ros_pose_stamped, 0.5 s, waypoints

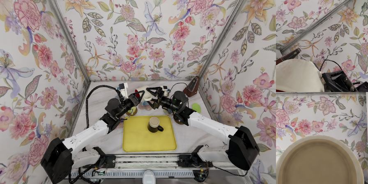R 297 0 322, 49 87 1, -2 2 -100, 88. L 284 34 358, 63 -76 19, -53 -24 81, 8. Camera -150 62 860, 66 0 -75, -1 -100 0
right_pose: {position: {x: 0.2973, y: 0.0001, z: 0.3223}, orientation: {x: -0.679, y: 0.188, z: -0.170, w: 0.689}}
right_gripper: {position: 0.0883}
left_pose: {position: {x: 0.2844, y: 0.0341, z: 0.3582}, orientation: {x: 0.636, y: 0.029, z: 0.465, w: 0.615}}
left_gripper: {position: 0.0078}

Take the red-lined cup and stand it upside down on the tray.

right_pose: {position: {x: 0.2973, y: 0.0000, z: 0.3235}, orientation: {x: -0.677, y: 0.187, z: -0.172, w: 0.691}}
right_gripper: {position: 0.0896}
left_pose: {position: {x: 0.2705, y: 0.0193, z: 0.3572}, orientation: {x: 0.636, y: 0.012, z: 0.448, w: 0.628}}
left_gripper: {position: 0.0000}
